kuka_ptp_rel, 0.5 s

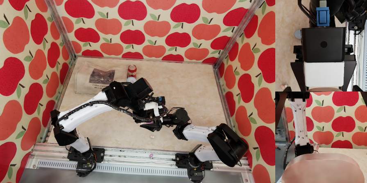R joints 42 78 18 70 -55 9, 135 4 222, -12 99 11, 99 12 -1, 59. L joints -61 88 102 -74 11 18, 140 -21 288, 7 -52 -85, -99 -13 -1, 70. Camera -182 24 974, 54 1 -84, 6 -100 2

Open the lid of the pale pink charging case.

R: PTP_REL {A1 -0.02, A2 0.40, A3 0.14, A4 0.64, A5 -0.84, A6 0.10}
R: GRIP(44.4)
L: PTP_REL {A1 -0.18, A2 0.18, A3 0.55, A4 -0.52, A5 0.06, A6 0.26}
L: GRIP(69.8)
